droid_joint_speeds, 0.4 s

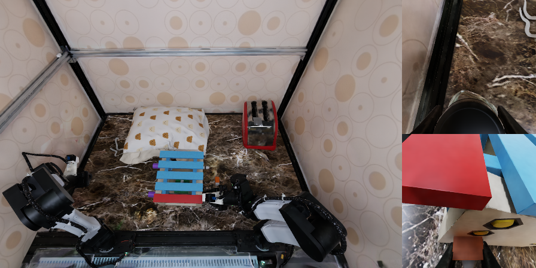R joints 31 71 5 30 -37 -51, 169 -84 59, 25 85 -47, 91 -4 41, 31. L joints 49 90 38 -6 25 35, 276 508 43, 63 7 -77, 11 -99 0, 66. Camera -151 -56 866, 64 -1 -76, -1 -100 0

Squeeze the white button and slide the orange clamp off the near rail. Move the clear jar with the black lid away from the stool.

[-0.04, -0.02, -0.01, -0.03, -0.03, -0.04, 0.73, 0.03, -0.08, 0.00, -0.09, 0.03, 0.04, 0.31]
